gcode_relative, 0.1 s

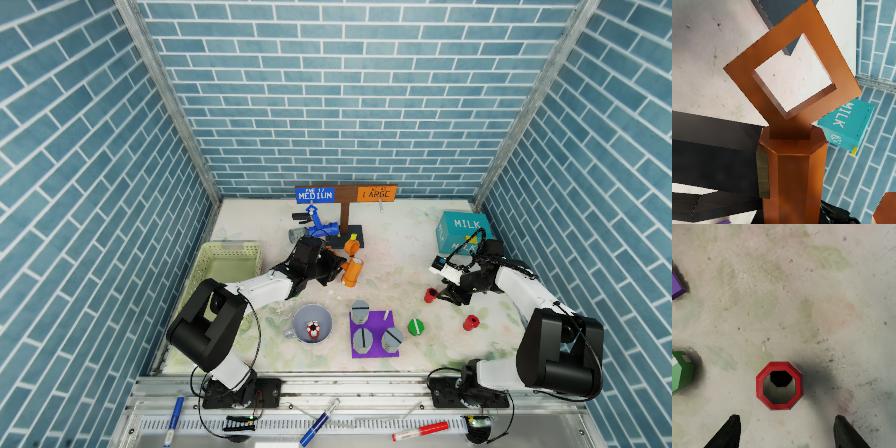R 272 -280 91, 27 43 -86, 86 -51 1, 55. L 345 35 123, 50 -67 -55, 44 -35 83, 23. Camera -128 61 883, 64 -1 -77, 0 -100 1

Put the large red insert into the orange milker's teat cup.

T1 G91 G1 X1.2 Y1.8 Z-3.3 A0.0 B0.0 C0.0 S56.0
T2 G91 G1 X0.0 Y0.0 Z0.0 A0.0 B0.0 C0.0 S0.0
